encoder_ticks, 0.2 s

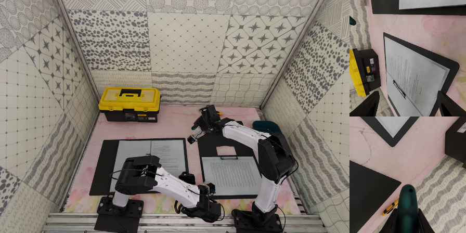R joints 35 106 77 -19 4 -113, 416 -30 139, 58 32 -75, 37 72 59, 26. L joints -94 108 68 -67 -51 -25, 112 23 96, 77 13 -62, -61 -16 -78, 81. Camera -208 67 902, 66 4 -75, 8 -100 3
2446,3253,2930,1828,2097,765,26,980,3277,2822,1282,1467,1760,81

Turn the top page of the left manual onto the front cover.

2447,3256,2929,1826,2097,765,0,981,3287,2841,1277,1484,1760,82
